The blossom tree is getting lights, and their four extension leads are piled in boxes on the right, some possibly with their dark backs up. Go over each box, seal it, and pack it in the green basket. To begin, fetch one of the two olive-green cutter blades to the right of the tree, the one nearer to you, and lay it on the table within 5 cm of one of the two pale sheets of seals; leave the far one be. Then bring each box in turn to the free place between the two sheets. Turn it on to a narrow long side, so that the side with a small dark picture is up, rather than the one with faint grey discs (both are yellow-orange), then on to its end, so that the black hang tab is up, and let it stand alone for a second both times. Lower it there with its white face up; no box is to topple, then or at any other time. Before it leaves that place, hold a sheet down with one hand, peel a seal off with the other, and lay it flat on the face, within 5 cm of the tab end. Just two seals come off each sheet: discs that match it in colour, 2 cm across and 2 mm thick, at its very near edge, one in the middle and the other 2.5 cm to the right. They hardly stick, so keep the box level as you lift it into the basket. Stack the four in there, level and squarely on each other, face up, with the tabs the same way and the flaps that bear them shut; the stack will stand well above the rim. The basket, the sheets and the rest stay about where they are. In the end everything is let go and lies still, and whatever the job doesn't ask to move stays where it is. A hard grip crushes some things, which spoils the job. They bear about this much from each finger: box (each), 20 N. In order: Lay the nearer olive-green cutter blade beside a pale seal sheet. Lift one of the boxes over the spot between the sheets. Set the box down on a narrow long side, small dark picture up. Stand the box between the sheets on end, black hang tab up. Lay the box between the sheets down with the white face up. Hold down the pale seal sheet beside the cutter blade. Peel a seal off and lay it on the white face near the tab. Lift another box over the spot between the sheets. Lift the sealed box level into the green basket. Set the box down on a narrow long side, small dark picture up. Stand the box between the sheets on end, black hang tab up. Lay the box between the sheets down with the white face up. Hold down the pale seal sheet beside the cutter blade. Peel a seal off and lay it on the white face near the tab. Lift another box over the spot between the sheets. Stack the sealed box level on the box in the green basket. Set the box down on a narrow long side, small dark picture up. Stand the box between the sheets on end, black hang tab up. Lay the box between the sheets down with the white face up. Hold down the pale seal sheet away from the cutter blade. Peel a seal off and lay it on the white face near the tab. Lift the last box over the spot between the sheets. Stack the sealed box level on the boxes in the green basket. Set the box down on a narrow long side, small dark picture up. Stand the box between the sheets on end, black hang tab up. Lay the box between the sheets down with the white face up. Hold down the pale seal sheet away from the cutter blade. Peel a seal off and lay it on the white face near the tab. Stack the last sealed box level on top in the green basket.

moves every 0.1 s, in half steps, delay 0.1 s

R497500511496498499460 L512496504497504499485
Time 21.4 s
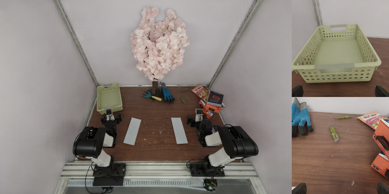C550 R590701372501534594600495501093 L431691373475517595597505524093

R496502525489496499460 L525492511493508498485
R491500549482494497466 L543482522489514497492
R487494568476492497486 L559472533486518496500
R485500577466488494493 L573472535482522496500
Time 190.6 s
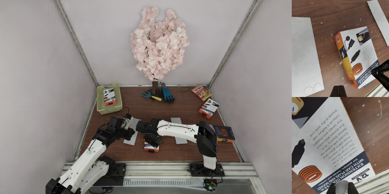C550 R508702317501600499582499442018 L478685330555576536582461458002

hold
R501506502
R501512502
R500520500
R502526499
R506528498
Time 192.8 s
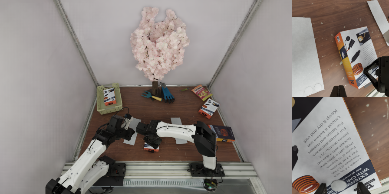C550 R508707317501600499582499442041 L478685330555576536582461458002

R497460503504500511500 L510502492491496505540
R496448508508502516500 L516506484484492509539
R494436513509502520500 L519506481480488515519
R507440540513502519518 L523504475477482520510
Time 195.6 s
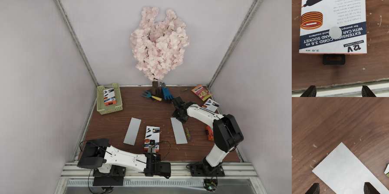C550 R563704367512595528575510435059 L507703298510586550599496487059

R586470543520500489500 L485502513511500509500
R585470539520500489500 L485500513511500509500
R587468539519500487500 L487500511509500509500
R588470536518500485500 L488500508507500508500
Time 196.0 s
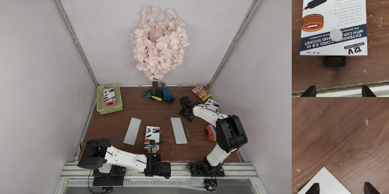C550 R577705370518594530574507433059 L507704299509585552599497487059

R587470534518502485500 L489500506504500505500
R588468530518502485500 L494498502
R589468525518502484500
R585466522516502484500
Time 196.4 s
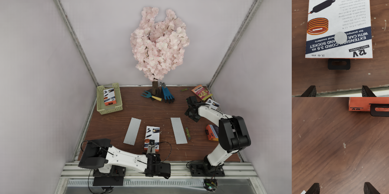C550 R591706371526591531573503431059 L505704300507584554599500487059

R578466520516502484500
R566466520515500487500
R554468518515500489500
R544466519516500491500
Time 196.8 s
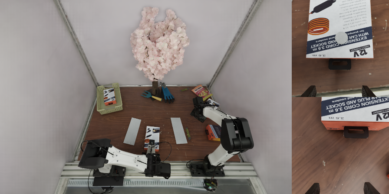C550 R602706371533589531571498430059 L505704300507584555599501487059

R539466521515500493500
R534466520515500493500
R532466521515500493500
R525468519515500495500
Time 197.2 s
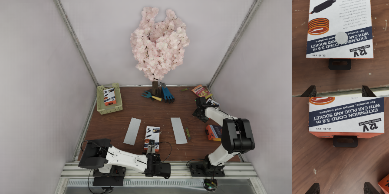C550 R607706370536588531571496430059 L505704300507584555599501487059

R525468519515500495500
R525466519515502495500
R530466520515502495500
R523466520513502496500
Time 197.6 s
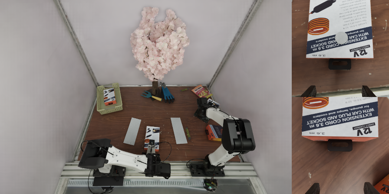C550 R609707370537588531571495430059 L505704300507584555599500487059

R519466519514500497500
R513466521514500497500
R511466522514500497500
R511466520514500497500
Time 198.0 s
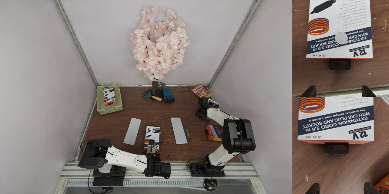C550 R611707370538587531571494429059 L505704300507584554599500487059

R511466520514500497500
R508470518514502497500
R505478515510502499500
R502488512
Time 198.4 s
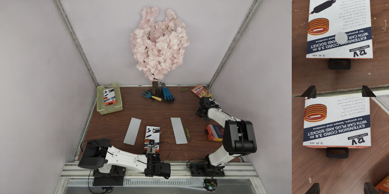C550 R612703372539585535570497429059 L505704300507584554599500487059

R501494508
R502494506
R500496506
R499496504
hold
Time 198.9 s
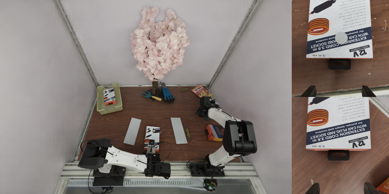C550 R612703372539585536570498429059 L505704300507584554599500487059

hold
hold
hold
R504520505 L502516506
R510536511 L501532510
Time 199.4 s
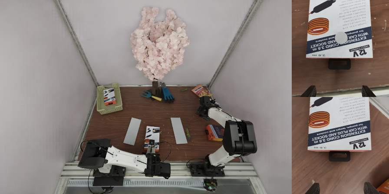C550 R612702373539584537570498429059 L505704300507584554599500487059

R517558520 L502550518
R522580522 L506560525
R521576518 L509552528
R518564517 L513540527
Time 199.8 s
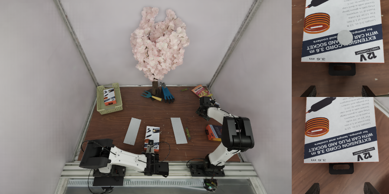C550 R615708377540584537569499427059 L504710302507584554599499488059

R513546515 L515526527
R511538513497496503500 L513520525
R503530509497496503500 L506518519
R500524506497496503500 L504516513500504506500
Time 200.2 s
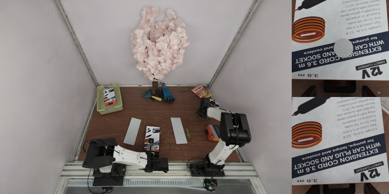C550 R619713379541584536568498427059 L506713305508584554599497488059

R496518506497494503500 L503514508500502506500
R495516504497494503500 L500512506500502506500
R494518502495496504500 L500510506
R494518500496496506500 L500510506
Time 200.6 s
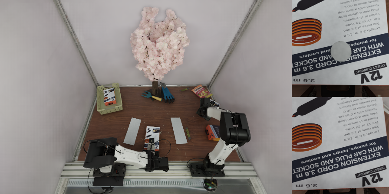C550 R619713380541583537568498427059 L506714306509584554599498487059

R496516499497496503500 L499508504
R497510499 L501504502
R497506499499498503476 L503500501500500500476
R499506496498500501476 L503498501500500500476
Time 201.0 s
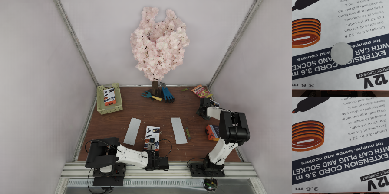C550 R618715380539584537570499428054 L506715307507584554599500487054

R499506496498500501487 L503500501500500500487
R501504496
R501504496
R501504496
R501504496
R501504496
R499498496 L503492501501500497500
R499490496 L503486501
R495476497 L503472501
R492460496500500500500 L503456501
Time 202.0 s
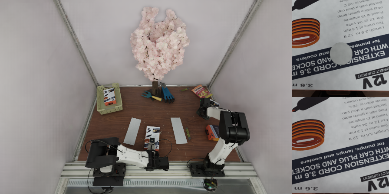C550 R618715380539585537570499428039 L506715307507584554599500487039

R488450496 L501448502
R486442496 L496444501
R490444501 L494454500
R490448508506502500500 L492466501500500500500
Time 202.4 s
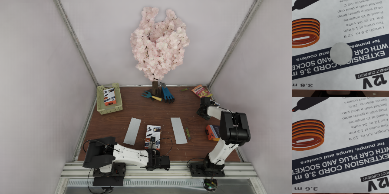C550 R618713378539586533570496429039 L507710307507584554599500487039

R491454511508502499500 L494476500
R491458511508502499500 L496480501
R492460513510502499500 L499480503
R492460515512502498500 L499482503
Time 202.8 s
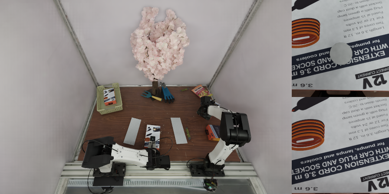C550 R618712378538587531570495429039 L506709306506585553599502487039

R491458518512502498500 L501480502
R495462516512502498500 L503482501
R500472513508502497500 L503488501
R503488503 L501494502
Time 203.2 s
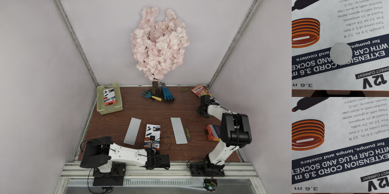C550 R616707380538586535570498429039 L506707307507585553599500487039

R503502497
R503504495
R501504497
R501504497
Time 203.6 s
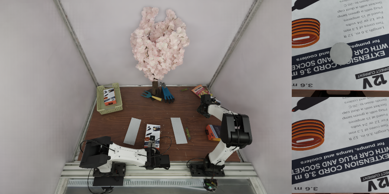C550 R617706380539585536569498428039 L506707307507585553599500487039

R499504498
R499504498
R499504498
R499504498
R499504498
R499504498
R500504500
R499504498
R499504498
R499504498
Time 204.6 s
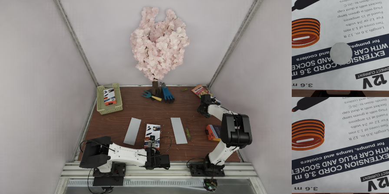C550 R617706380539585535569498428039 L506706307507584553599500487039

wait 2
R499504498
R489496499503498503500 L492492509500498500500
R479488501506496504500 L486484515
R448464501511492509500 L465460539503494501500
R420438506520490515500 L446444558501492504500
R399416506528488520500 L429430572502492506500
R392412506529488524500 L421426575501494508500
